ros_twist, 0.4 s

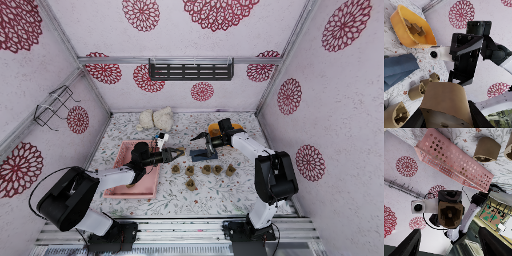R 334 -61 185, -8 95 -30, -84 -23 -49, 72. L 306 14 178, 29 -95 -12, -39 -23 89, 44. Camera -52 -41 799, 64 -1 -77, -1 -100 0

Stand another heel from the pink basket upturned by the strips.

right_twist: {linear: {x: 0.002, y: 0.008, z: 0.007}, angular: {x: 0.00, y: 0.00, z: -0.01}}
right_gripper: {position: 0.072}
left_twist: {linear: {x: 0.010, y: -0.008, z: -0.006}, angular: {x: -0.07, y: 0.00, z: 0.00}}
left_gripper: {position: 0.030}
